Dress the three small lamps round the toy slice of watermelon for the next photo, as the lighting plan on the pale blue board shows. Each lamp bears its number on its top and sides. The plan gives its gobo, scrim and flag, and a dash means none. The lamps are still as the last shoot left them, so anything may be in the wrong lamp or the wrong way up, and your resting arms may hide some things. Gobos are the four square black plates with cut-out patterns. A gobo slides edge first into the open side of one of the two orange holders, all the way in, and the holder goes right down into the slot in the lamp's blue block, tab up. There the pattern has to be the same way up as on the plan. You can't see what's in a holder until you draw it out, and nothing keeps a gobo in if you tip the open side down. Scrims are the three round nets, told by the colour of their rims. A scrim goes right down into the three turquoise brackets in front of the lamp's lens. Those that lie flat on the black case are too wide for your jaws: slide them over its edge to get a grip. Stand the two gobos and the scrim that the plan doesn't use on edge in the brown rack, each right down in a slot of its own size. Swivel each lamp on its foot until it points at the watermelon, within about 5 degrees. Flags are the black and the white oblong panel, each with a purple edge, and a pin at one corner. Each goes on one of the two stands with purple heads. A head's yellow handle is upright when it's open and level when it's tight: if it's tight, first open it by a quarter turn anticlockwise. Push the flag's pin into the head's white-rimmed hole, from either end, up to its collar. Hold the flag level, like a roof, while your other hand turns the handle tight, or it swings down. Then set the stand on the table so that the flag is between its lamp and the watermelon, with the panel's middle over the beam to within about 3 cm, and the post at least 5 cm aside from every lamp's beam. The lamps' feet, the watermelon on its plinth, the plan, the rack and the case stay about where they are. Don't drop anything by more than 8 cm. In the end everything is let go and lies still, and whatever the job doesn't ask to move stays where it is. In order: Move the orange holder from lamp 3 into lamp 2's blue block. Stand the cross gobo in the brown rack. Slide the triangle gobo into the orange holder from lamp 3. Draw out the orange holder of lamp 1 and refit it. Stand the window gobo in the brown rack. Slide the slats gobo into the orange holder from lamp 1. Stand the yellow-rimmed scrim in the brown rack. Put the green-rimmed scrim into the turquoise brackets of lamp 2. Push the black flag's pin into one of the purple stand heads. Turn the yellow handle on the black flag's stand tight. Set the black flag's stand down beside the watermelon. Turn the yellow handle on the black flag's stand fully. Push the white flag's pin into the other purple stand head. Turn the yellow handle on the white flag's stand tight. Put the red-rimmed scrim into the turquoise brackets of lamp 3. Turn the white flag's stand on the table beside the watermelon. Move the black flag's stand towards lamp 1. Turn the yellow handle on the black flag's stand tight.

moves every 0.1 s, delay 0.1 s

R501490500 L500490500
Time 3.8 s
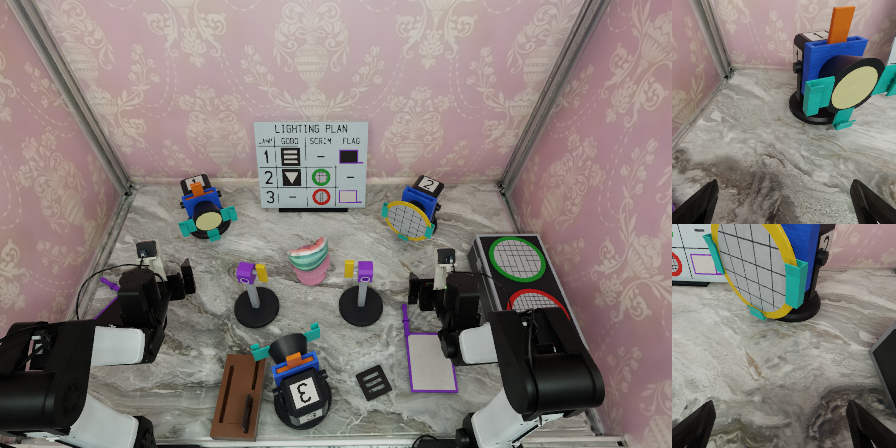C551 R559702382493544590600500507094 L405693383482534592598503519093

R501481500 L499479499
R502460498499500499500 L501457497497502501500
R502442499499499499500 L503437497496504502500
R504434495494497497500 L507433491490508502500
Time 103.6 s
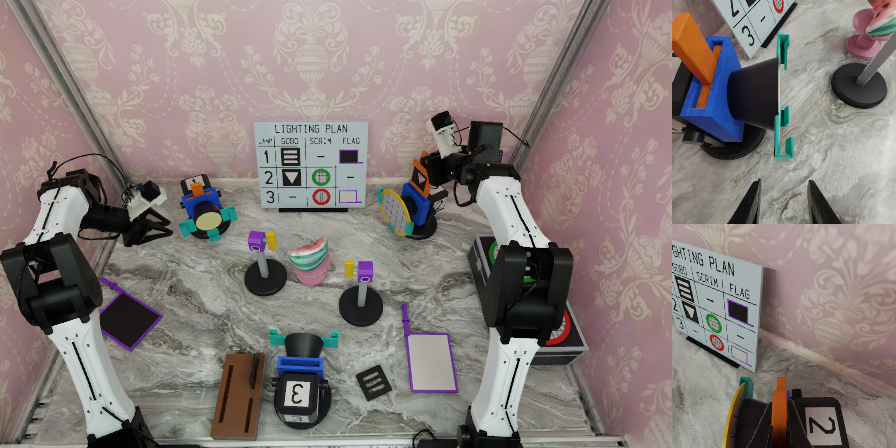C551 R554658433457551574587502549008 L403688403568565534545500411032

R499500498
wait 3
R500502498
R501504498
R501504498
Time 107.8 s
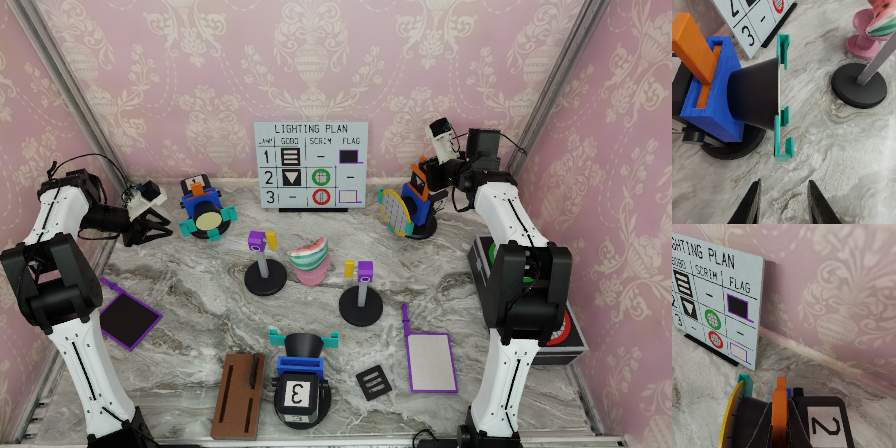C551 R553662433456550575587502550008 L403688403568565534545500411032

R500503499
R499503499
R500503499
R500503499
R500502499
R500502499
R500502499
R501501499
R501500499
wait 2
R500501499
R500502499
R500503499
R500505499
R499507499
R499509499
R499509499
R499508499
R500507499
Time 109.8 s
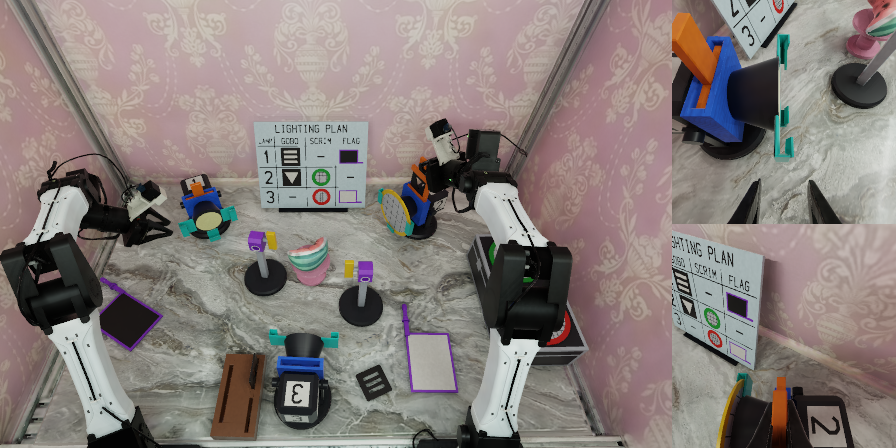C551 R553662433456550575587502550008 L403688403568565534545500411032

R499507499
R500507499
R500506499
R500505499
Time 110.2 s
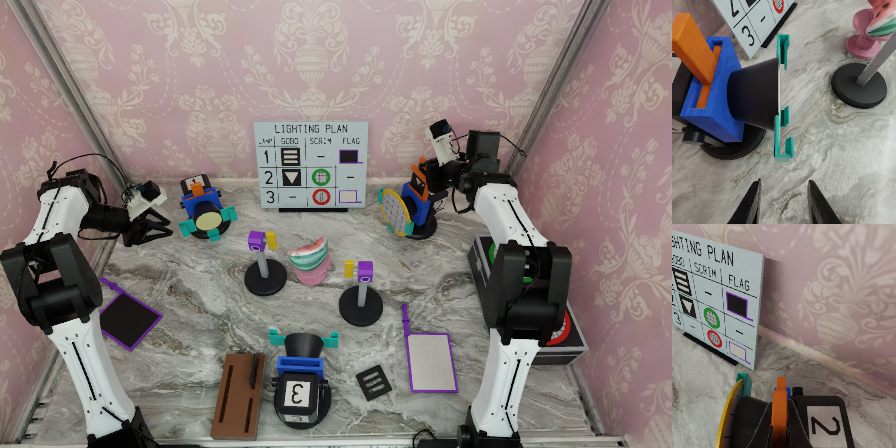C551 R553663433456550575587501550008 L403688403568565534545500411032

R500504499
R500504499
R500504499
R500503499
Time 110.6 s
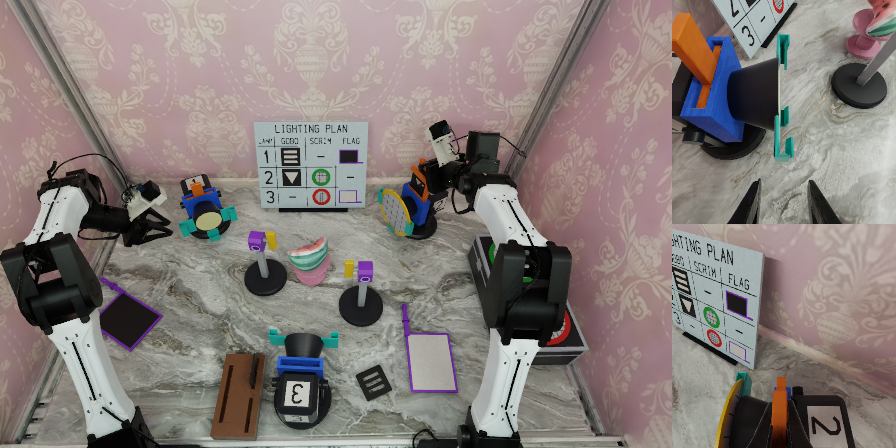C551 R553663433456550575587501550008 L403688403568565534545500411032

R500503499
R500502499
R500502500
R500503499
R500502500
R500502500
R500503500
R500502500
R500502500
R501508499
R501514499
R501523499
R500530499
R500525499
R500525499
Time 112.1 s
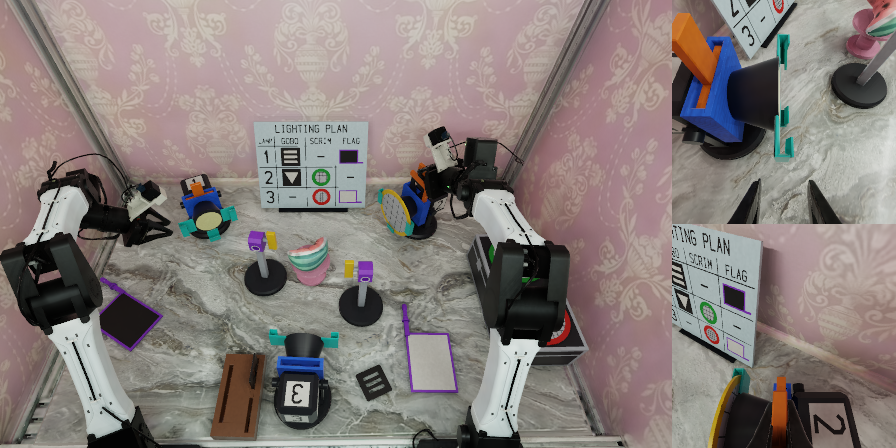C551 R554668433456550575587501550008 L403688403568565534545500411032

R500526500
R500528500
R500528500
R500528500
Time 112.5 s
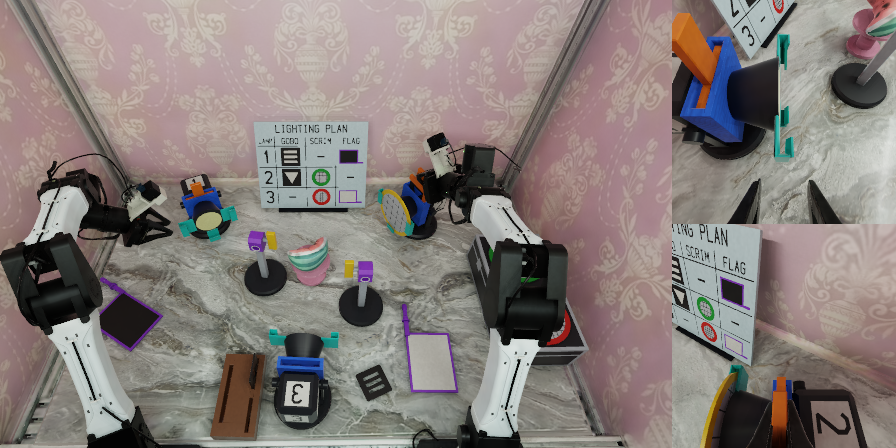C551 R553671433456549576587501550008 L403688403568565534545500411032

R500529500
R500529500
R500529500
R500529500
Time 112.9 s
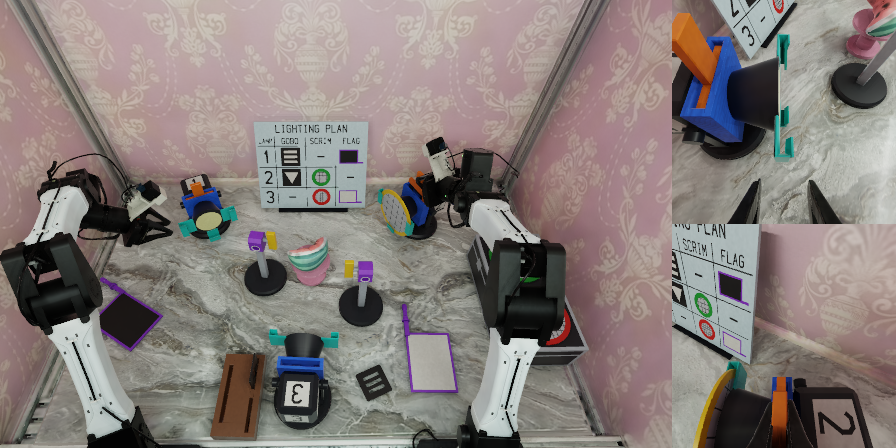C551 R553674433456548576587501550008 L403688403568565534545500411032

R500527500
R500524500
R500521500
R500519500
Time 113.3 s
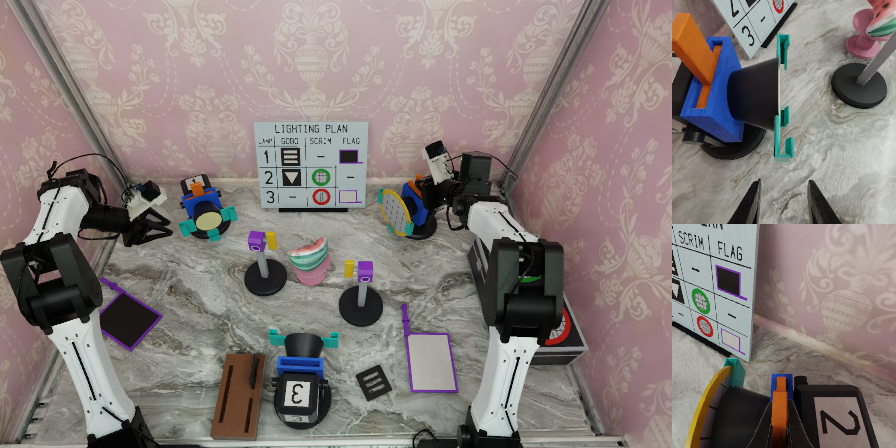C551 R553676433456549576587501550008 L403688403568565534545500411032

R500519500
R500517500
R500511499
R500504499
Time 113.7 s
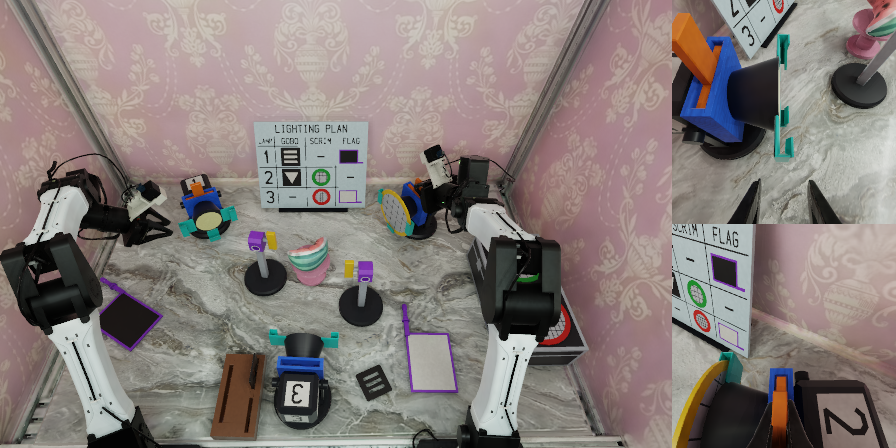C551 R553680433456550575587502550008 L403688403568565534545500411032

hold
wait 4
R500501499500500500516
R500501499500500500516
R500500500500500500513
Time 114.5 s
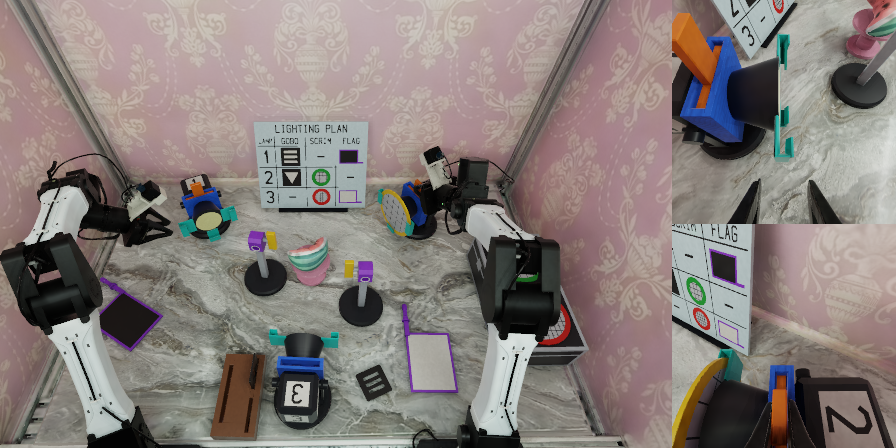C551 R553681432455551573586503550016 L403688403568565534545500411032

R502494504503501499500
R502494504503501499500
R502494504503501499500
R504488500503501499500
R506482496503501499500
R508476493503501499500
R509471489
R508471491503501499500
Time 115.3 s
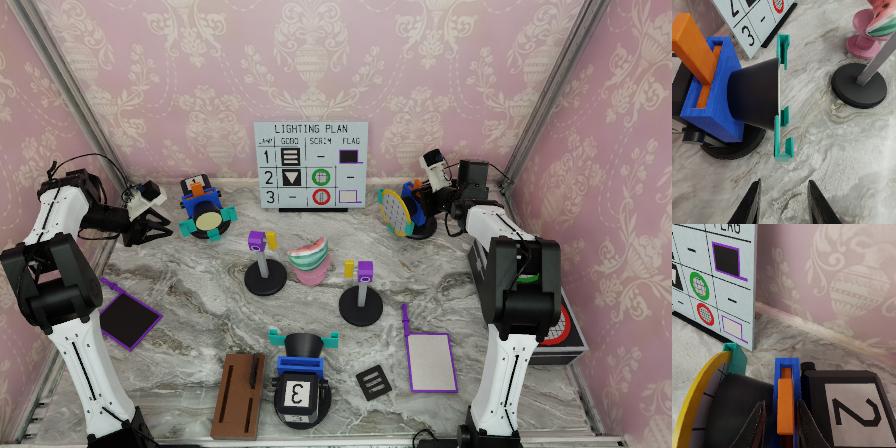C551 R553682430455553572586505550022 L403688403568565534545500411032

R506471495505500499500
R504471500507500499500
R503471501508499498500
R503471502508499498500
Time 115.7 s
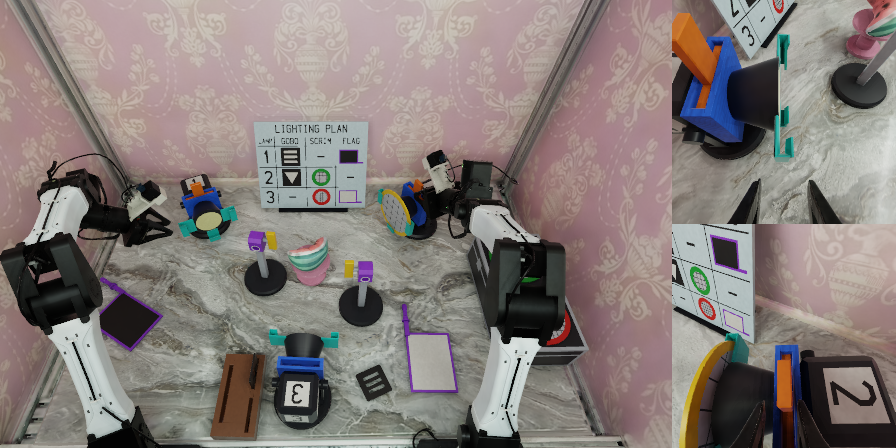C551 R555682428455555571587507549022 L403688403568565534545500411032

R503471502508499498500
R502472503509499499500
R501475504508499499500
R500483504506499499500
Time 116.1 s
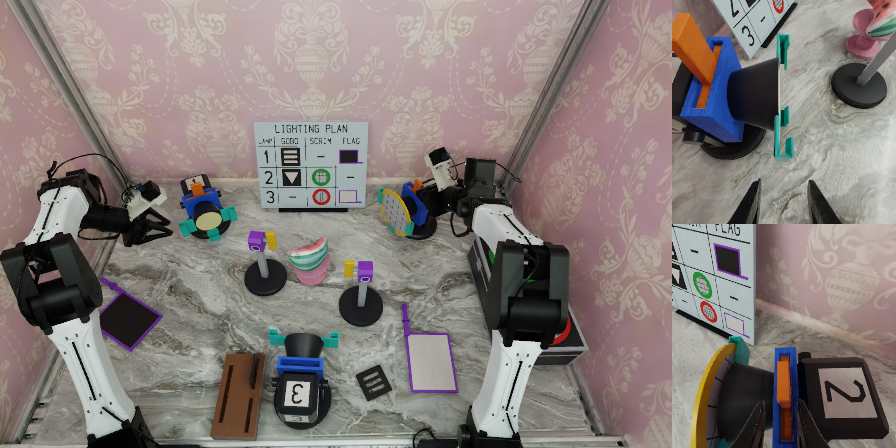C551 R555678428456554572587505549022 L403688403568565534545500411032

R499491504504499499500
R499496504503499500500
R499496504
R499497503
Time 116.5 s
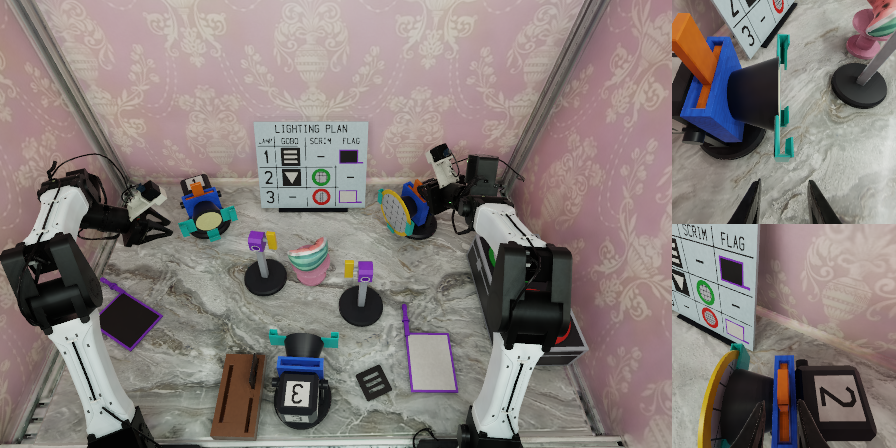C551 R555675428456551574587503550022 L403688403568565534545500411032

R500499502
hold
hold
hold
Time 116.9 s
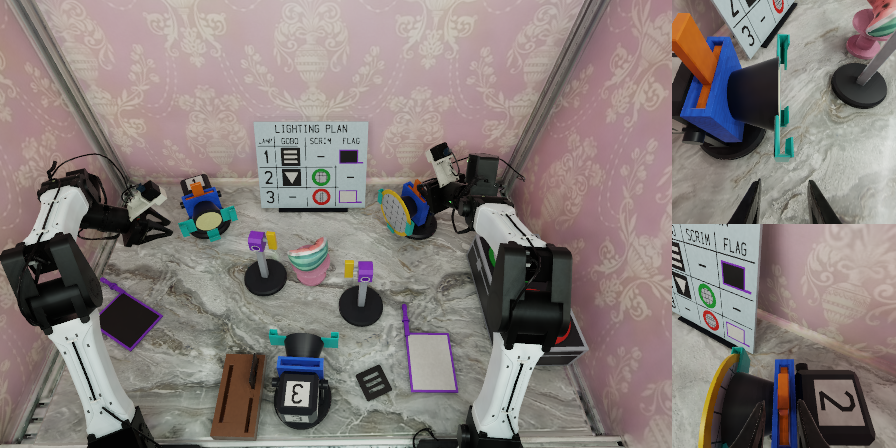C551 R555675428455550574586502550022 L403688403568565534545500411032

L506505502
L512509505
R500502501 L518514507
R500503500 L521515511
R500503500 L518512512
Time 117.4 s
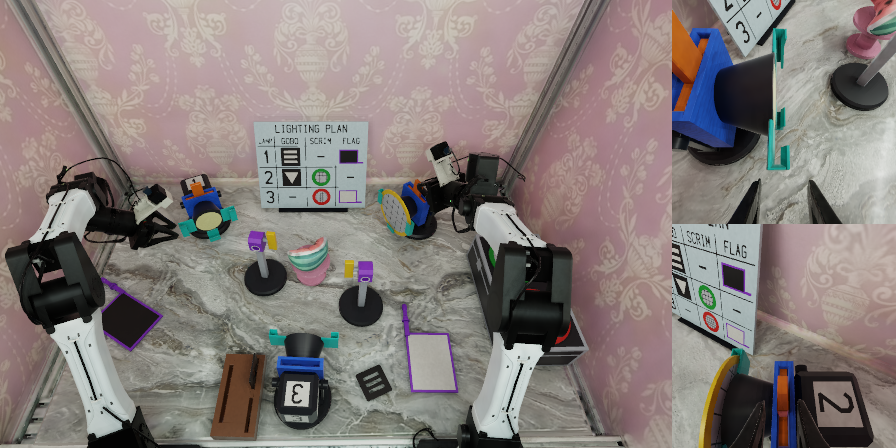C551 R555674429455550574586502550022 L407692403569565532545497411032

R500503500 L513509512
R500503500 L505504509
R500503500 L501501507
R500503500 L499498505502499502485
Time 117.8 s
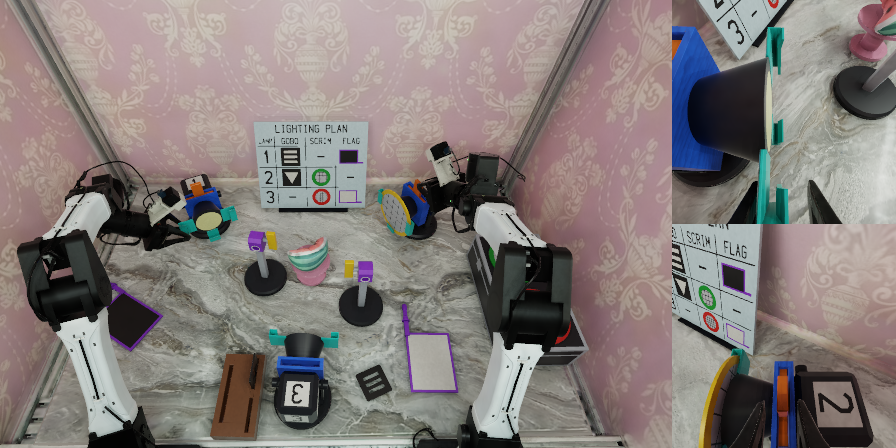C551 R555674429455550574586502550022 L412696406569565532545497411032

R500503500 L499498504501500501485
R500503500 L499498503501500501491
R500503500
R500503500
